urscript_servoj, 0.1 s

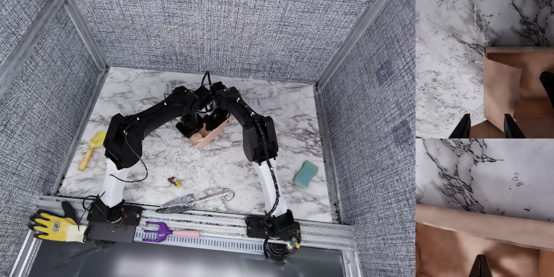R joints 27 144 121 -64 -24 -19, 412 -18 16, -12 38 -91, 70 -62 -35, 0. L joints -37 125 108 -72 2 -84, 337 45 89, 1 -3 -100, 73 -69 3, 34. Camera -106 -50 915, 46 3 -89, 9 -100 2
servoj([0.4653, 2.5126, 2.1188, -1.1129, -0.4126, -0.3361]) # right
rq_move(255) # right
servoj([-0.6423, 2.1744, 1.8841, -1.2606, 0.0265, -1.4624]) # left
rq_move(160) # left

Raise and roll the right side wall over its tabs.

servoj([0.4614, 2.5535, 2.1011, -1.1212, -0.3709, -0.3358]) # right
servoj([-0.6437, 2.1708, 1.8750, -1.2592, 0.0195, -1.4633]) # left
rq_move(157) # left
